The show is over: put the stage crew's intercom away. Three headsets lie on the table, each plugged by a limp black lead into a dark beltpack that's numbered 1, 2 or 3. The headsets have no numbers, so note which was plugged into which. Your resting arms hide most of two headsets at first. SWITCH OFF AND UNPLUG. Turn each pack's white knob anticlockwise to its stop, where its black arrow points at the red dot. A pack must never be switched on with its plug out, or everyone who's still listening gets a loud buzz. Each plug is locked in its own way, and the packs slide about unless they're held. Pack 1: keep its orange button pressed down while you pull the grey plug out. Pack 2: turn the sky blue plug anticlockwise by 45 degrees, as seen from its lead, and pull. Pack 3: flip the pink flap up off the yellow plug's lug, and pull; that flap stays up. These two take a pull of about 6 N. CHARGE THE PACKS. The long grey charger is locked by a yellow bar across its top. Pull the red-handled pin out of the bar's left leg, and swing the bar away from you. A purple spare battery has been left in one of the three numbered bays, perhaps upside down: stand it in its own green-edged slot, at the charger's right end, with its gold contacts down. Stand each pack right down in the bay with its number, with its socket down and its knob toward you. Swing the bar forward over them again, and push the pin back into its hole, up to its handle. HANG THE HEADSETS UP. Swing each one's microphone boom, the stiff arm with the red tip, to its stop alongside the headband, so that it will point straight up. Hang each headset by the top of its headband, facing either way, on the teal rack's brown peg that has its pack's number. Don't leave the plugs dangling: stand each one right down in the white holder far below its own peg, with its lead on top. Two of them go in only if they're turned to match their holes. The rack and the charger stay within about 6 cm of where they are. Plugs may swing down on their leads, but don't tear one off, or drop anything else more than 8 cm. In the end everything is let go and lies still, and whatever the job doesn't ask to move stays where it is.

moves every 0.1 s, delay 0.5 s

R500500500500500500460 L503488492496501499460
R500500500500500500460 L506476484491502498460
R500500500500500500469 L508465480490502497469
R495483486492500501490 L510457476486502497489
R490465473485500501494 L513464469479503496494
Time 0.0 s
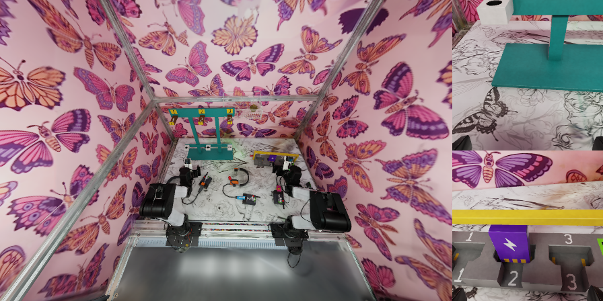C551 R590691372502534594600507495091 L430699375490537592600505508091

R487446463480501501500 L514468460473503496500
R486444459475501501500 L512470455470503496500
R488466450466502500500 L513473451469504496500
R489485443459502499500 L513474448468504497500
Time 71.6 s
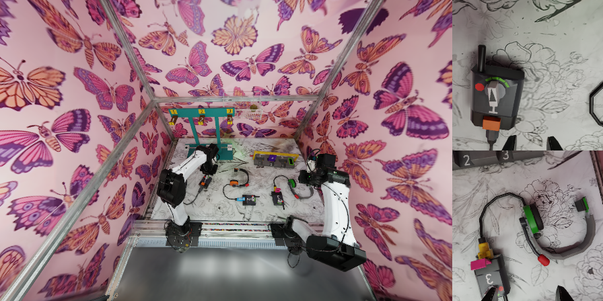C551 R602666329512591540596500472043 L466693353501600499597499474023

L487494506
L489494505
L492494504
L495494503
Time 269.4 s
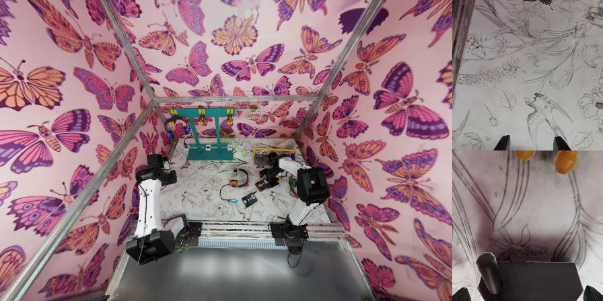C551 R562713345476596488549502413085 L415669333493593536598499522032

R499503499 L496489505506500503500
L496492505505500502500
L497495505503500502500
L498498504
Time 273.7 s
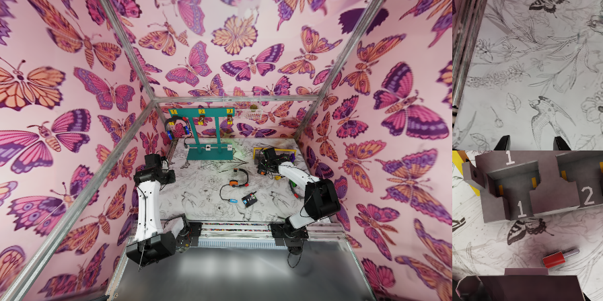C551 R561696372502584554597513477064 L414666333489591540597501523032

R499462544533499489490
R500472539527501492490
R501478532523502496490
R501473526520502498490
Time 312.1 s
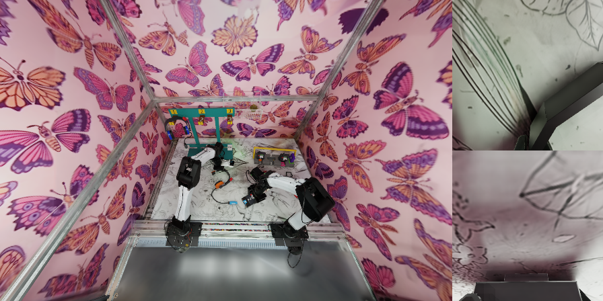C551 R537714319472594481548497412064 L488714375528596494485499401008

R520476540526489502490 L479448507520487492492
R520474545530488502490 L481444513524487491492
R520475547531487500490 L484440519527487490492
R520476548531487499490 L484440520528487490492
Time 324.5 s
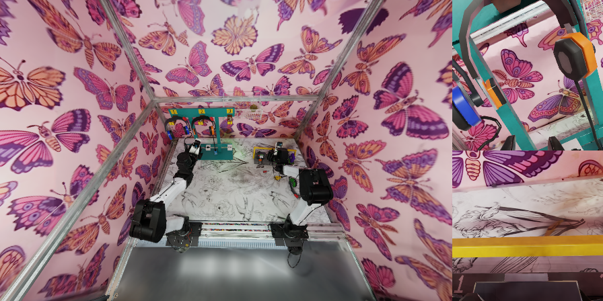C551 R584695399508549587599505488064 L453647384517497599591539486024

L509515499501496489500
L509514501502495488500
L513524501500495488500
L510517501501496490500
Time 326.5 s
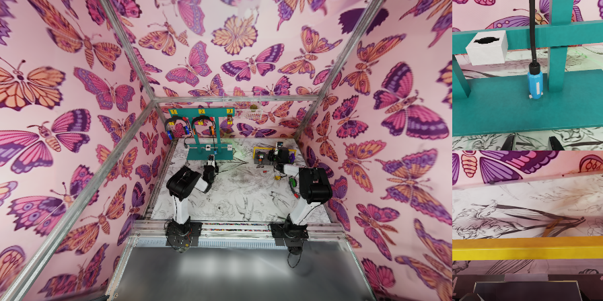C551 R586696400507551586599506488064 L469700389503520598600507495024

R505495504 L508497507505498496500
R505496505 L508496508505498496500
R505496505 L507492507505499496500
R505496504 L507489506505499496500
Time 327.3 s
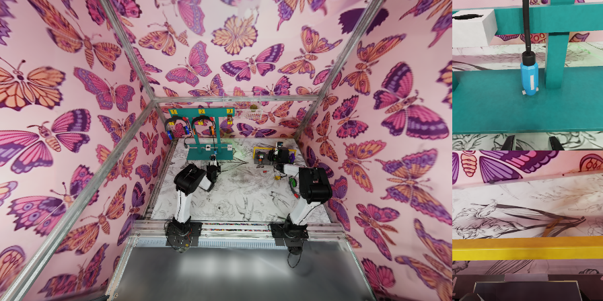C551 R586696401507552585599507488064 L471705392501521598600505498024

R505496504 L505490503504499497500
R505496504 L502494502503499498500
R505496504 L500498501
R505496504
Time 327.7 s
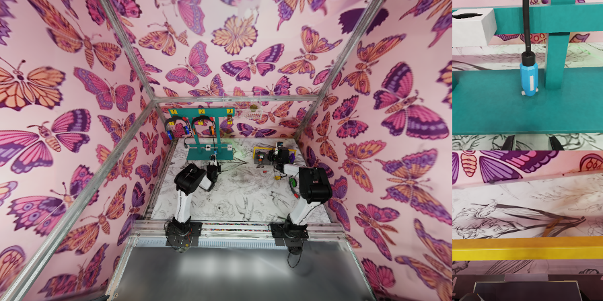C551 R586696401507552585599507488064 L471704392501520598600504498024

R505496504
R505496504
R505496504
R505496504
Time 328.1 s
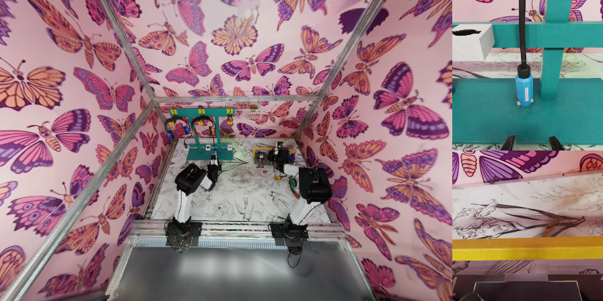C551 R586696401507552585599507488064 L473702393501516599600501499024

R502497503504501497490 L500501500499501500523
R499499502505501496490 L500501500499501500523
R497501499507500494490 L500501500499501500512
R496503496509501493490
R495504495511500493490
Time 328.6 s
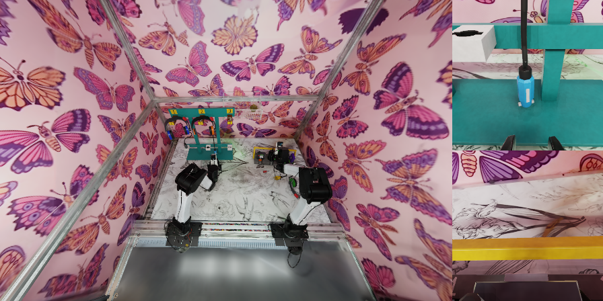C551 R586696401507552585599507488064 L473702393500516599600501500024

R495506494510500493490
R496507494509500494490
R496507494508500496490
R497508494507500497490
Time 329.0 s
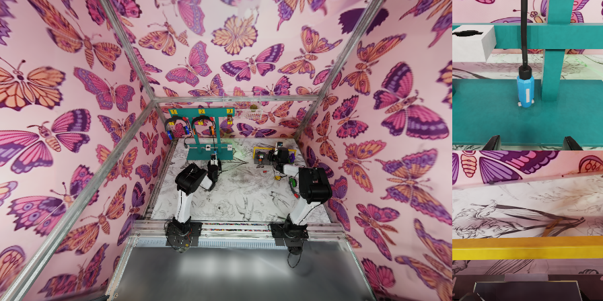C551 R586696400508549587599505488064 L473702393500516599600501500047

R496508493506500498490
R498508494504499499490
R499507495501498499490 L500498499
R498507495500501499490 L500499514500492500500
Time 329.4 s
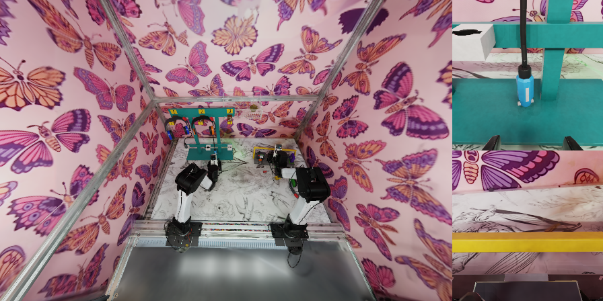C551 R585698399511541591599501488064 L473702393501517599600501499047

R496509494499503499490 L500501528500484500500
R496509494499503499490 L498501527500485500500
R499508495499502500490 L494513523497484501500
R500507496500500500490 L489521518494484503500
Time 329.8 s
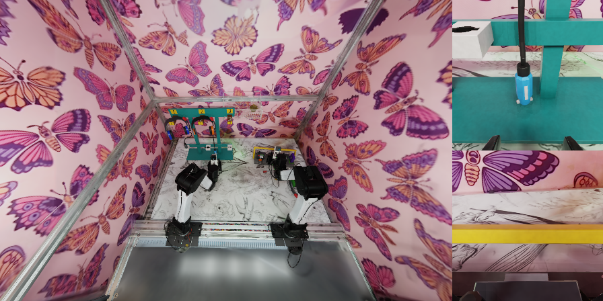C551 R585700399511537592599500488064 L473702393501517599600501499047

R500507497 L490520521495483502500
R498507497 L491517517496486502500
R498505498 L490516512496489502500
R498504498501499500490 L489516510496493503500
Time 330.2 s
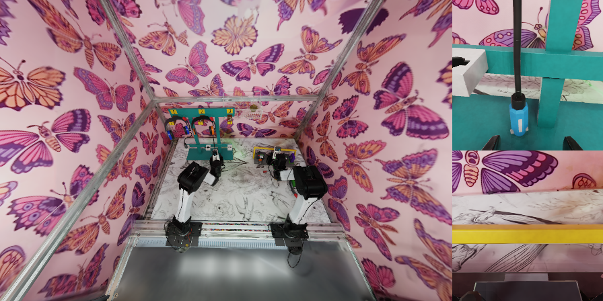C551 R585700399513536592599499487064 L475698402491514599600498509047

R498504499 L490515509497495503500
R498503499 L492514508497496502500
R499502500 L490513509498496502500
R499502500 L490512510498496502500
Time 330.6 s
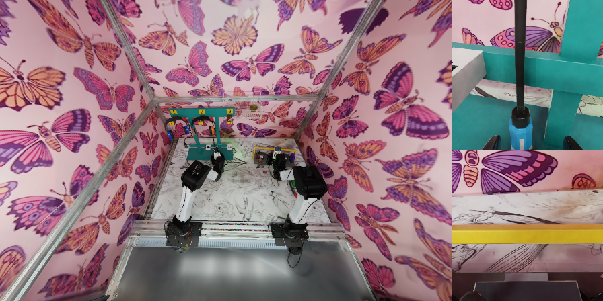C551 R585700399513536593599499487064 L474700409480515597598499520047

R499501501502499500490 L490512510498497502500
L492512508498497502500
L494511504498498502500
L495511502498498502500
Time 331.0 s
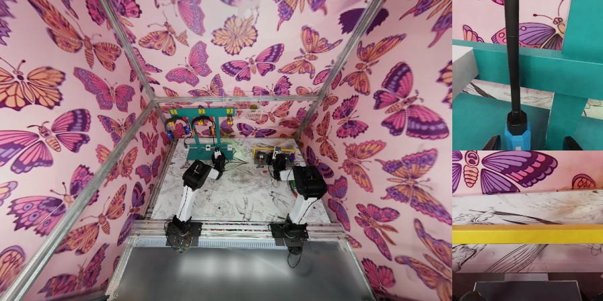C551 R585700399513536593599499487064 L474702411478516596598500522047

L496511501498498502500
L496511501498498502500
L496511501498498502500
L496509501498498502500
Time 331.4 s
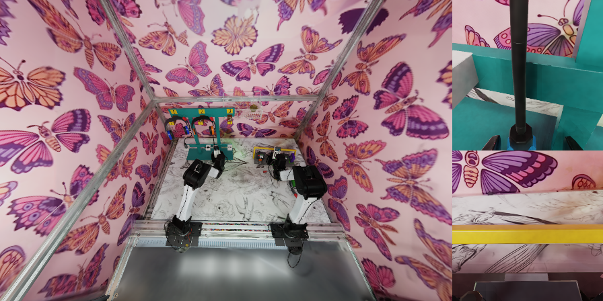C551 R585700399513535593599499487064 L473702414477516596597499524047

L495504501
L496500501
L497498500
hold
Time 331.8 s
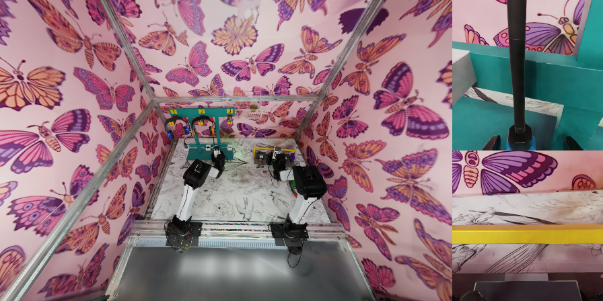C551 R585700399513535593599499487064 L473704414477517596597500524047

hold
hold
hold
R498501500502499500514 L501500500500501500461
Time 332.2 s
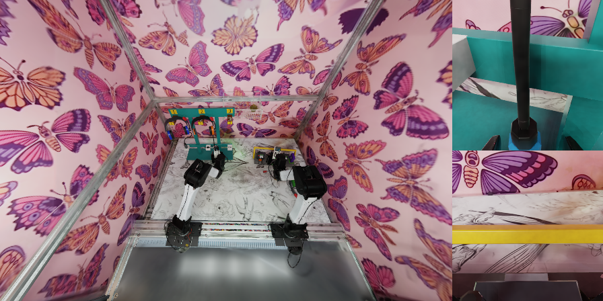C551 R585700399513535593599499487064 L472705414475517595597501525047

R498501500502499500511 L501500500500501500461
R498501500501499500508 L501500500500501500479
R497499499 L501500500500501500489
R497499498 L501500500500501500489
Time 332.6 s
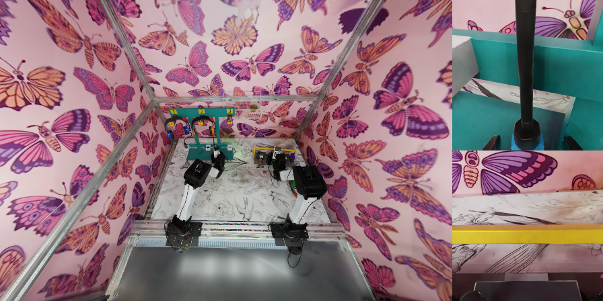C551 R585700399513535593599499487064 L471705414475517595597501525047

R498500498 L501500500500501500489
R498500498
R499500498
R499500498
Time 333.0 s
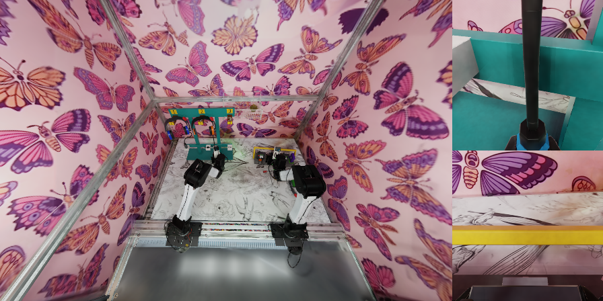C551 R585700399512534593599499487074 L471705414475517595597502525019

R500500498
R500494484499500499500
R500488471498500498500
R499481461497499496500
R497480472499499496500
R503481474495497490500
R510486472489495485500
R511493475488496486500
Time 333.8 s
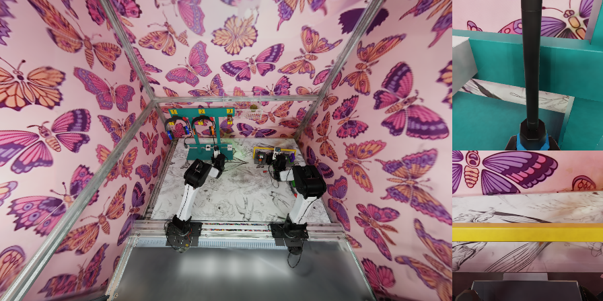C551 R585700395512535593599499487074 L472705414475517595597502525019

R512494481486495483500
R512504485483493481500
R514505490480491478500
R515496494482489477500
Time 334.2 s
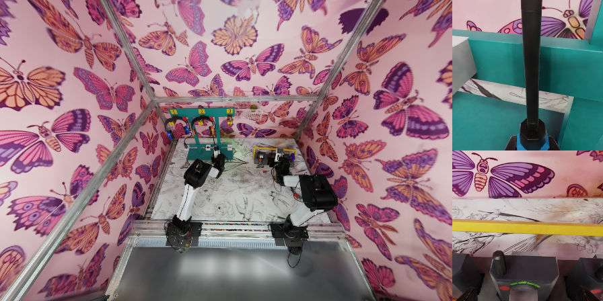C551 R585690387511535593599492491074 L472705414475517595597502525019

R515493498482487477500
R514496498482486477500
R513499497481486478500
R513501497480485478500
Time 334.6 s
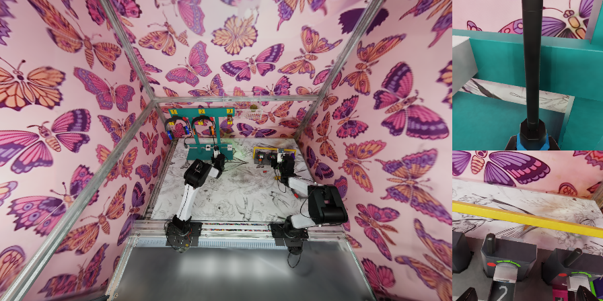C551 R589687382514545588596473499074 L472705414475517595597502525019

R513503499480485479500
R514506500479484479500
R514511500478483480500
R514511499478481482500
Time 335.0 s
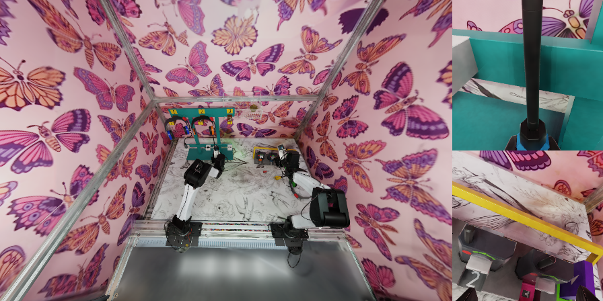C551 R594683383515553584589456512074 L472705414475517595597502525019

R514510500478480483500
R514508500478479484500
R511510500480480487500 L501491487
R508511498482482489500 L502483475
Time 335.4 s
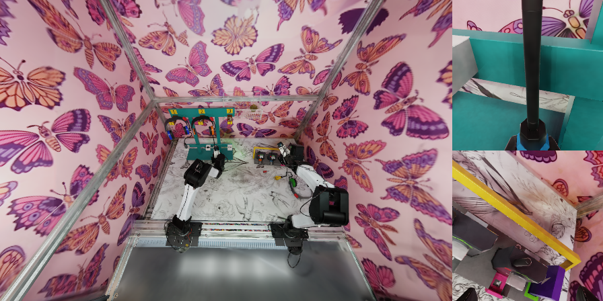C551 R599680385516562577576443531074 L471705414475517595597502525019

R507513497483483491500 L503474465500501499490
R503512496486487494500 L505472475
R505511498487487494500 L505461482502504498490
R506510500486487494500 L502455486502506498490
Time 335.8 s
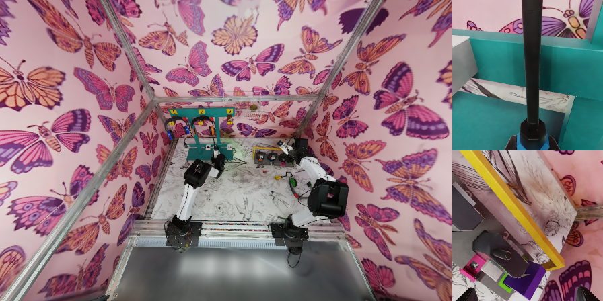C551 R605678388514572568559439552074 L471705413475517595597502525019

R509509503486485494500 L499449483500509498490
R506510500488489496500 L503458490501508498490
R506513500487488496500 L502459493500510499490
R506515502486487496500 L501465494497512500490
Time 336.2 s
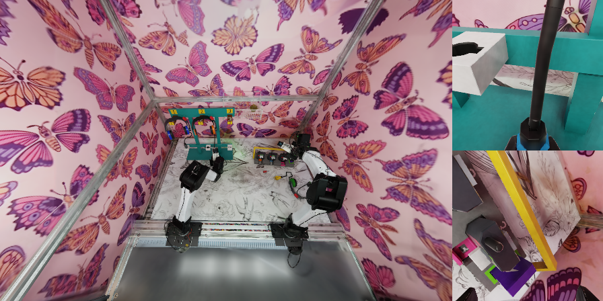C551 R608679388512578562546441566074 L470701405477520595597504523019

R508513507487487496500 L500465492496514501490
R507514503488488497500 L502464494497512500490
R505517502488489498500 L501477497498510500490
R504517504489490499500 L501493499497508501490
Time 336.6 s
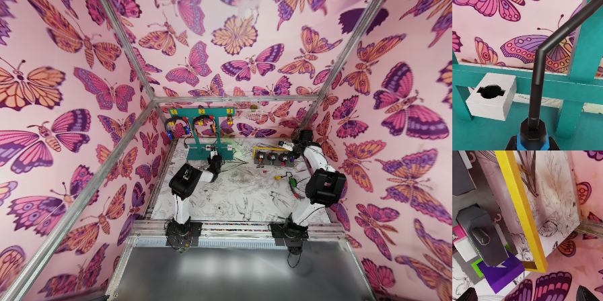C551 R611679391511582557535444575074 L470687400485518597599501516019

R505518506489491499500 L498500501497506501490
R504519504490492500500 L498498501498504501490
R503517501490493500500 L498495500500503500490
R502516499491494501500 L499493500
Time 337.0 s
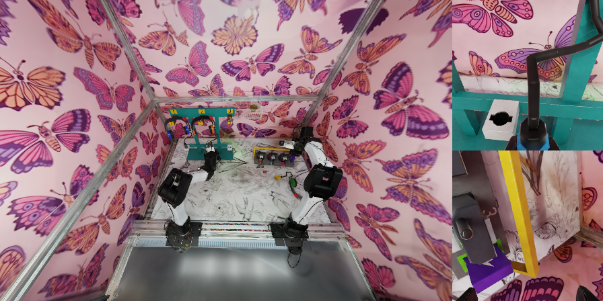C551 R615680396509585552523448582074 L468676399496521598600501504019

R502514499492494501500 L499491500501502500490
R501515499492495501500 L498490501
R502515499492495501500 L498489501502502499490
R501515498492496501500 L498488501
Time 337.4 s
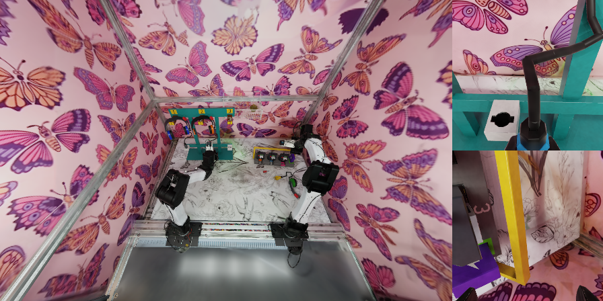C551 R617682400508587549517451585074 L467678399498524597600502501019

R500514495492497502500 L499488500
R499513493493498502500 L500488499
R498513492493498502500 L501488499
R498512493494499502500 L501488499
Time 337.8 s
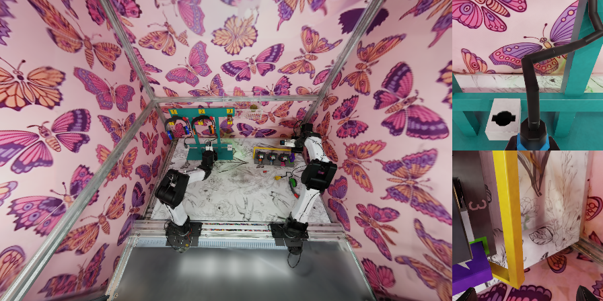C551 R618683402507588547512452587074 L466679400500525597600503500019

R498512493494499502500 L501488499
R499510494495499502500 L500489499
R499507496497500502500 L501493500
R500503498 L501498500
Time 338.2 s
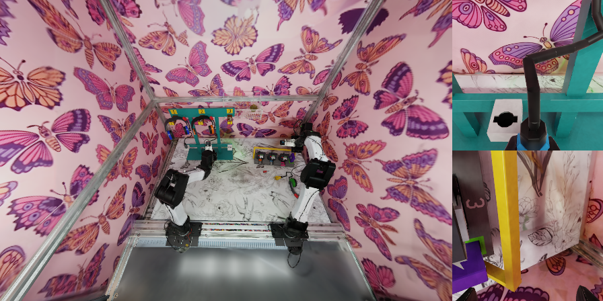C551 R618683402507589546510454588074 L466679400500525597600503499019

hold
hold
hold
R500499501500500500460 L490500505496501500490
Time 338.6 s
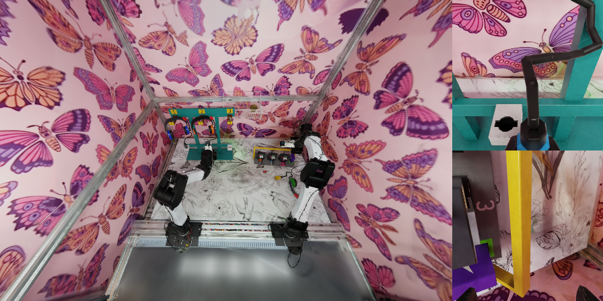C551 R618686401505591542510458590074 L466676400501523597600502499019

R500499501500500500460 L478499509493501500490
R500499501500500500477 L476497517489500500490
L483493523488500499490
L497496524487502499490
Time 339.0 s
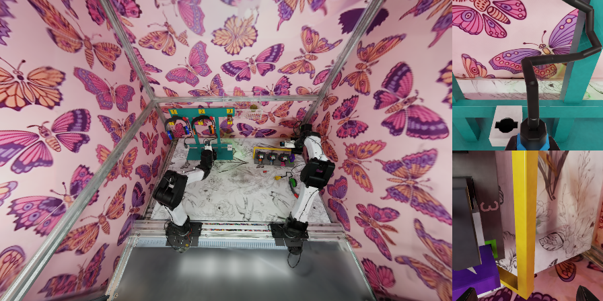C551 R618686401504591541511458590074 L466676400501523597600502499019

L502508522485502499490
R499512504 L502523515486502500490
R499520507 L502531508488501500490
R499525509500499499500 L501529503491501500490
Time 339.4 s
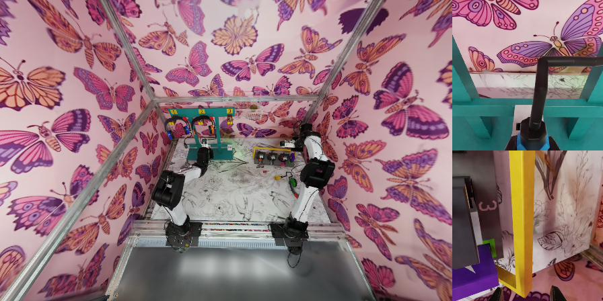C551 R618686401504591542511458590034 L458675404499530595600502500019

R499527508 L500520504495500500490
R499522507 L500513505497499499490
R500516507 L499512505
R500513506 L499512505
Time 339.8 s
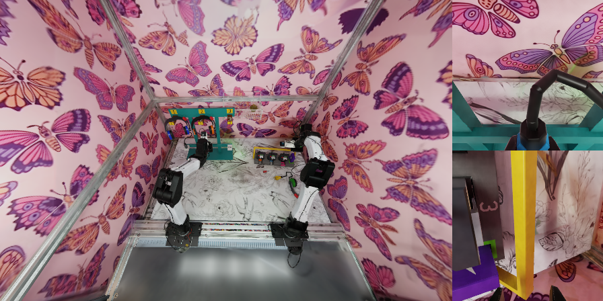C551 R618687402504591542511458590034 L459673410501538592600502498019

R500513505 L499512505
R499515504 L499512505
R499515504 L499512505
R499515504 L499511505
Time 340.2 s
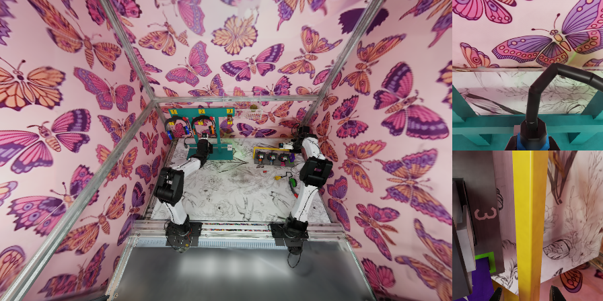C551 R619694403504591541511459591034 L459676409502541591600503497019

R499514503 L499511505
R498510502 L499510505
R498508501 L499510505
R498507500 L499507505
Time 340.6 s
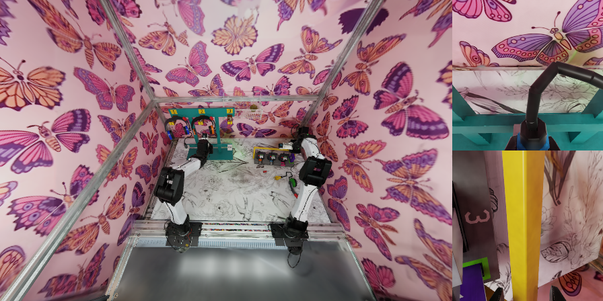C551 R619696405504591542511458590034 L459677410502541591600503497019

R498507500 L499504503
R498507499 L500504502
R498507499 L500503500
R498506499 L501503500
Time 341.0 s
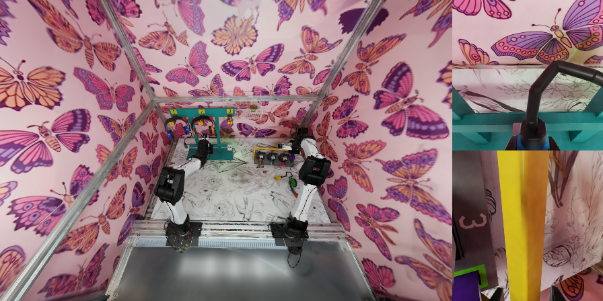C551 R619698406504591542511458590034 L459679410502542591600502497019

R498505499 L501503499
R498504498 L501503499
R499503497 L501503499
R500503497 L501503499
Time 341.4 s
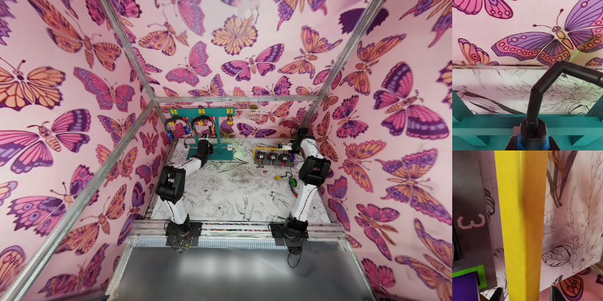C551 R619698406505591542511458590034 L459679411501541591600501498019

R500502497 L501503499
R500502497 L501503499
R500502497 L500503499
R500502498 L500503499
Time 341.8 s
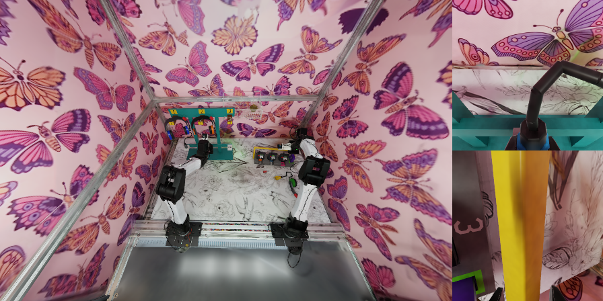C551 R619699407505590543510457590034 L459679411501541591600501498019

R500502498 L500503499
R500501498 L500503499
R500502498 L500503499
R500501498 L499502499
R500501498 L500502499
R500501498 L500502499
R500501498 L500502499
R500501498 L499502499
L500502499
R500501499500500500489 L499504500
R500501499500500500489 L498506501498500501490
R500499500500500500494 L501506502
R500497501 L504507504
R500497501 L501506504500500501490
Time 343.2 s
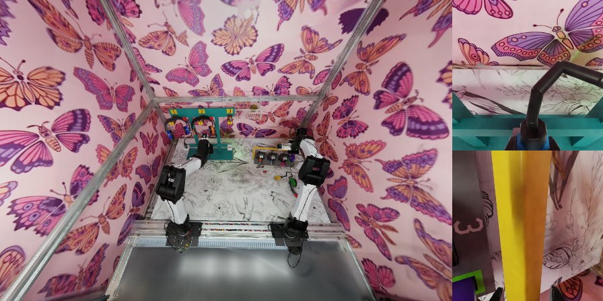C551 R619699406505590542510457590034 L459679411501542591600501498019

R500497501 L497505504
R500497501 L499501501507501500490
R500497501 L502501500512501500490
R500497501 L503504498515502500490
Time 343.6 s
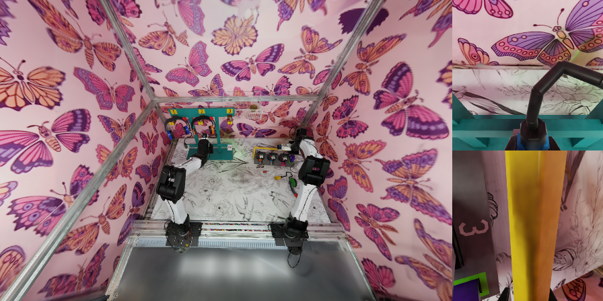C551 R619700406505591541510458590023 L459679412500542591600502499019

R500497501 L502506497516501501490
R500497501 L500508496512501501490
R500497501 L500509496509500502490
R501493494 L501511495504500502490
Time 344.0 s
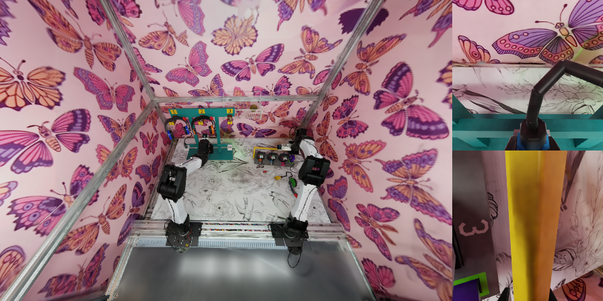C551 R619700406505591541510458590023 L459681412500540592600502499019

R502489486 L501514495
R501486479 L500515496
R499483473 L500515496
R498487477 L501516496
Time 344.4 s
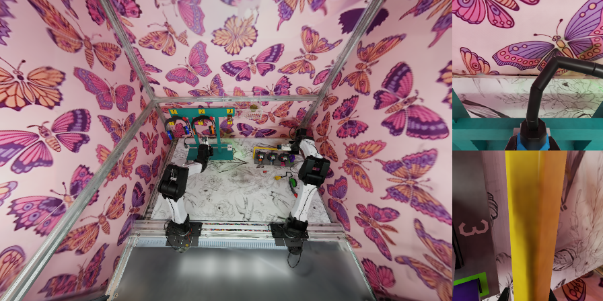C551 R619700406505591541510458590023 L459682411501527596600501498019

R499490477 L500513497498500502490
R500494477 L500511498499500501490
R500495477 L500509499
R500496480 L500508500500500501490
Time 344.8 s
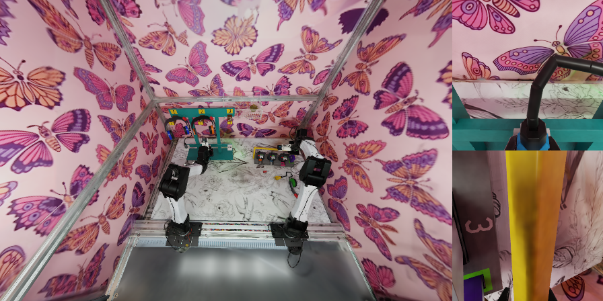C551 R618698403506590543509456589023 L459682411501525597600501499019

R500498483 L499507500
R500499483 L499506500
R500499481 L499505500501500501490
R500500479497500502500 L500504501
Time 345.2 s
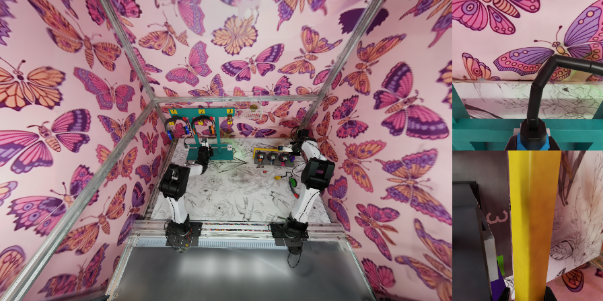C551 R617695399506590543509456589023 L459682411501524597600501499019

R500500478496500502500 L500504501
R500501479495500502500 L500503501
R500502480495500502500 L500504501
R500503480494500502500 L500504501
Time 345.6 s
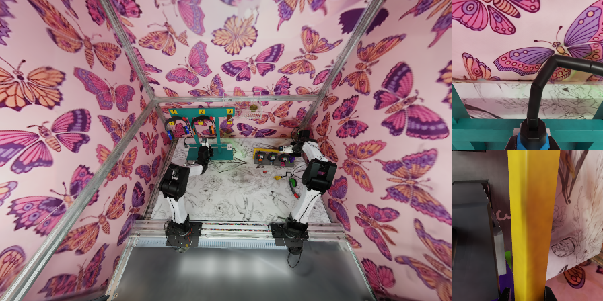C551 R617694397506589545509455589023 L459682411501524597600501499019

R500503480494500502500 L499503501
R500503480494500502500 L499503501
R500504481494500501500 L499504501
R500505487495500501500 L500504501
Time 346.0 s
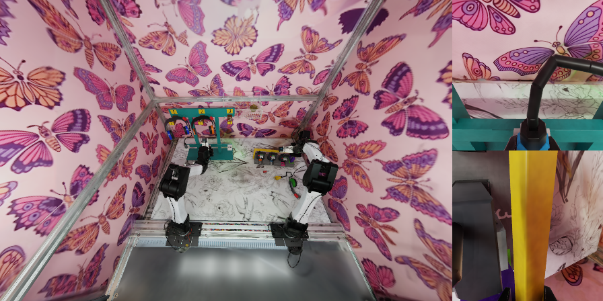C551 R617694397506588546509453588023 L459682411501524597600501499019

R500504497 L500504501
R500504497 L500503501
R500504497 L500504501
R500504497 L500503501
